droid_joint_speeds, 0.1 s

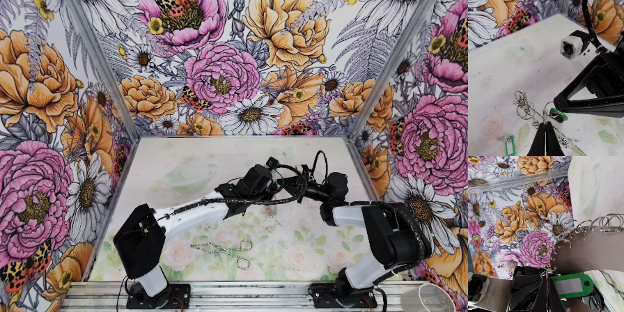R joints 7 94 30 63 -63 101, 327 -112 193, 34 94 -1, -16 5 -99, 1. L joints -53 96 71 -10 -10 -8, 315 -70 198, 63 -53 -57, -64 -77 1, 3. Camera -138 58 886, 65 0 -76, 0 -100 0

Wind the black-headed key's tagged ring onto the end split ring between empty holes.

[0.00, 0.00, 0.00, 0.00, 0.00, 0.00, 1.00, -0.01, -0.05, -0.26, 0.43, -0.03, 0.05, 1.00]
